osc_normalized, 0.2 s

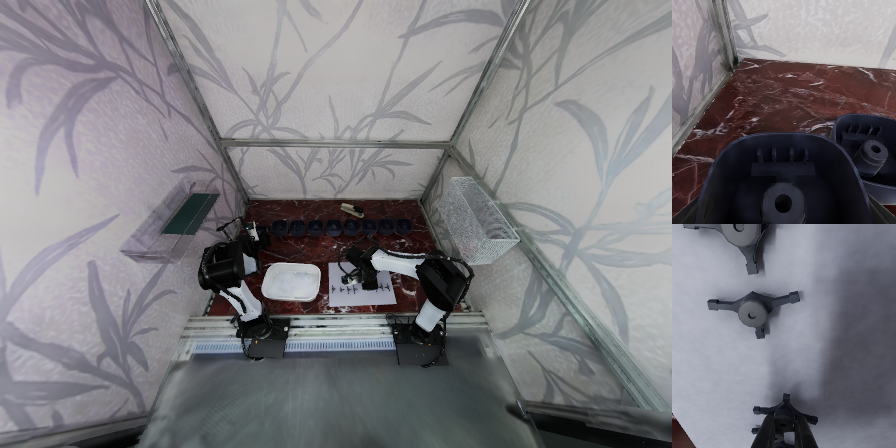R 190 -124 32, 1 -14 -99, 100 6 1, 10. L 404 422 92, 93 18 -33, 20 -98 1, 84. Camera -140 32 867, 63 0 -78, 3 -100 2

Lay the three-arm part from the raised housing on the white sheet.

[-0.001, -0.002, 0.000, -0.003, 0.003, 0.002, 0.91, 0.046, 0.041, -0.120, -0.014, 0.056, 0.012, -0.66]
